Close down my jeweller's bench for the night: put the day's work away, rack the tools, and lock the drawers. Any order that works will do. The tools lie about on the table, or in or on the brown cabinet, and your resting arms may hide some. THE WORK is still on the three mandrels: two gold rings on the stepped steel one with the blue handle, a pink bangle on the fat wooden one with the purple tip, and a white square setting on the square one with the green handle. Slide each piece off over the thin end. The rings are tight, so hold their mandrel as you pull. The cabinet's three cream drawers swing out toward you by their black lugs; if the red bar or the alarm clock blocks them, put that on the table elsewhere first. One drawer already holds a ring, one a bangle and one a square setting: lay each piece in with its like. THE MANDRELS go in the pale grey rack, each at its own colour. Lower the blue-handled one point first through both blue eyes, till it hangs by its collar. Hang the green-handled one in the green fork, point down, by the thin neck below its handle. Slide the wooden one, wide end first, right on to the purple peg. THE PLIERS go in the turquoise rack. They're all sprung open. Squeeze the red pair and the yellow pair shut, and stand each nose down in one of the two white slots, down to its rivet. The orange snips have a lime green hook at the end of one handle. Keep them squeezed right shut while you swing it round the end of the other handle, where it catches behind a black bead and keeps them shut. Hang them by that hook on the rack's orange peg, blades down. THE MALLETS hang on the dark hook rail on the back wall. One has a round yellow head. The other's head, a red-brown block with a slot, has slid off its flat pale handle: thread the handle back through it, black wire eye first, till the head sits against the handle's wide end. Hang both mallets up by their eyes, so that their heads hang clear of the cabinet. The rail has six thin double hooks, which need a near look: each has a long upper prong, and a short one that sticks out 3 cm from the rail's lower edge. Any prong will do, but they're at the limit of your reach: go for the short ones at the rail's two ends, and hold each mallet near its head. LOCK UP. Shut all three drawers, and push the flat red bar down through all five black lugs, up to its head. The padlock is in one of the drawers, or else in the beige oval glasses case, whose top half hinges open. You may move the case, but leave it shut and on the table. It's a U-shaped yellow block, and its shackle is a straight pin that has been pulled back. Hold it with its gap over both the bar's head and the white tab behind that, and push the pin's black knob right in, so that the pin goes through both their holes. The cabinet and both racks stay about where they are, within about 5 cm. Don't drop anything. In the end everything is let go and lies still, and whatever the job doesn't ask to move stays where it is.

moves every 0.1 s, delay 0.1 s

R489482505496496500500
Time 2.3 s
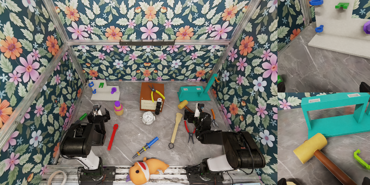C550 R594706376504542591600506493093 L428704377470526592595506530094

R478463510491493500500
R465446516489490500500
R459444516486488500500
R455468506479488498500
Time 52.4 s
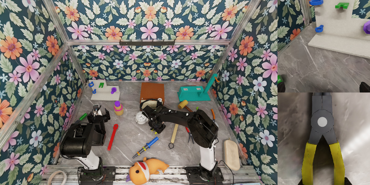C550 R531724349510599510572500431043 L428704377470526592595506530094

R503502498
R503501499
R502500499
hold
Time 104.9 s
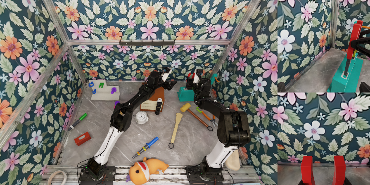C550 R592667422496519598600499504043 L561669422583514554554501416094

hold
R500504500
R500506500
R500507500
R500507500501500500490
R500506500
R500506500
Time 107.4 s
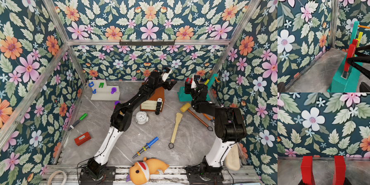C550 R592680422496519598600500504043 L561669422583514554554501416094

R500506501
R500504501500499500490
R500507500
R500510500
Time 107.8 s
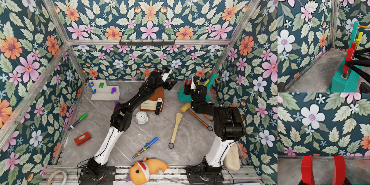C550 R592682422496519598600499504043 L561669422583514554554501416094

R499510500
R499506501
R499504500
hold
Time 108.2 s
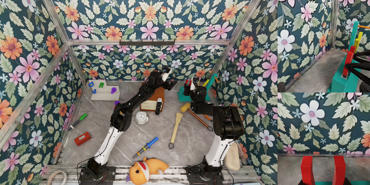C550 R592685422496519598600499504043 L561669422583514554554501416094

hold
hold
R499500500500500500540
R499500500500500500540
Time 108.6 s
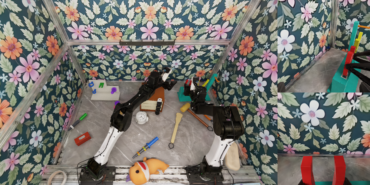C550 R592685422496519598600499504047 L561669422583514554554501416094

R499500500500500500540
R499500500500500500514
R499502500500500500509
R499502500
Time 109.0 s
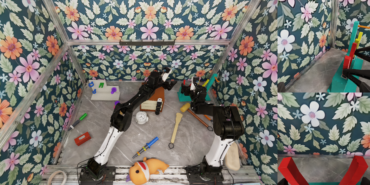C550 R592684422496518598600499504092 L561669422583514554554501416094

R499503500
R499503500
R500503500
R500500485
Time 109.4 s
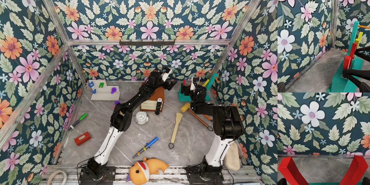C550 R592684422496518598600499504092 L561669422583514554554501416094

R500497470
R500493469
R505478472500499499500
R509472476499499499500
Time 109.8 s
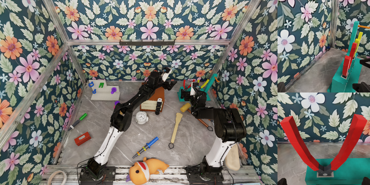C550 R592690414496524597600499504092 L561669422583514554554501416094

R516485475490498498500
R521501476482498497500
R523513478475497497500
R521518478472496497500
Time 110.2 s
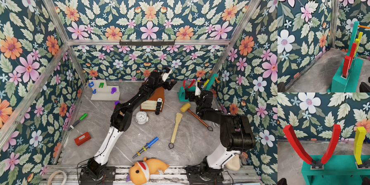C550 R599688407497535594600498505092 L561669422583514554554501416094

R520513479473496497500
R519510477473495497500
R519509475473495497500
R519510474473495498500
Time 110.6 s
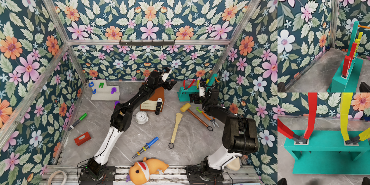C550 R607693402496558581600496507092 L561669422583514554554501416094

R519512472472495498500
R519516471471495498500
R519521470470495499500
R518524468469496499500
